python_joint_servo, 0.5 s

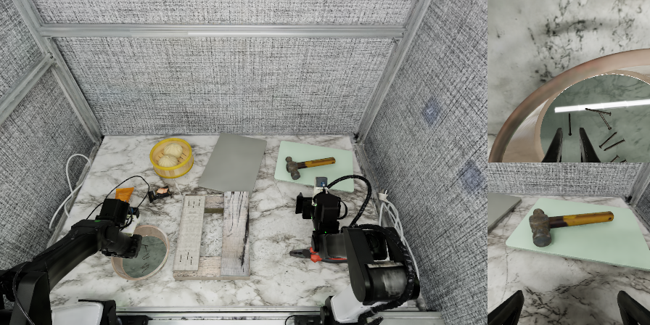R joints 3 89 22 42 5 2, 386 -307 74, 90 -7 -42, -6 -100 5, 92. L joints -3 73 33 -38 0 3, 221 292 21, 22 -1 -98, -11 -99 -1, 13. Camera -131 -64 872, 64 0 -77, 0 -100 0
right.servo_j([0.047, 1.558, 0.385, 0.735, 0.090, 0.027])
right.gripper.move(0.092)
left.servo_j([-0.047, 1.270, 0.580, -0.655, 0.004, 0.054])
left.gripper.move(0.013)

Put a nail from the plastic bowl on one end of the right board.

left.servo_j([-0.049, 1.310, 0.592, -0.649, 0.005, 0.046])
